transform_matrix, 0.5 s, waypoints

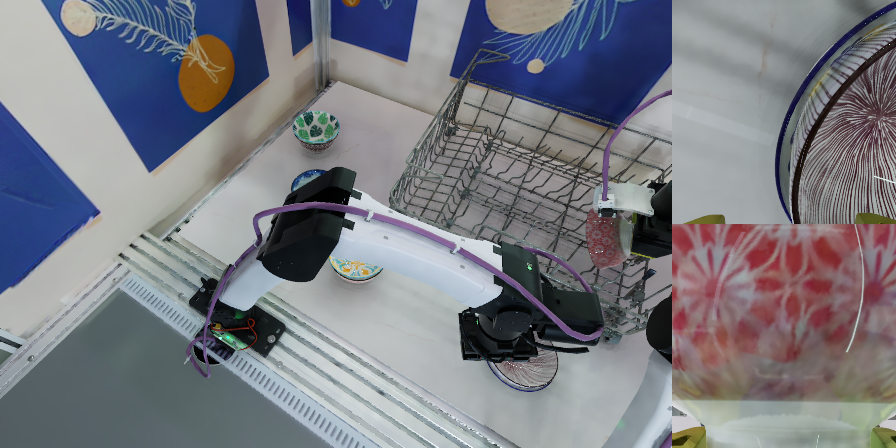R 466 -270 162, 13 -7 -99, 98 16 12, 45. L 165 -128 87, 12 -19 -98, 46 -86 22, 38. Camera -119 -10 707, 48 31 -82, 54 -84 -1
right matrix: -0.145 0.981 0.133 0.466 0.985 0.155 -0.072 -0.270 -0.091 0.120 -0.989 0.162; gripper: 0.045
left matrix: 0.881 0.459 0.118 0.165 0.473 -0.861 -0.186 -0.128 0.016 0.220 -0.975 0.087; gripper: 0.038

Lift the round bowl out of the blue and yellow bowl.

right matrix: -0.103 0.992 0.071 0.468 0.994 0.100 0.045 -0.275 0.038 0.075 -0.996 0.132; gripper: 0.000
left matrix: 0.873 0.472 0.126 0.170 0.488 -0.855 -0.176 -0.131 0.024 0.215 -0.976 0.074
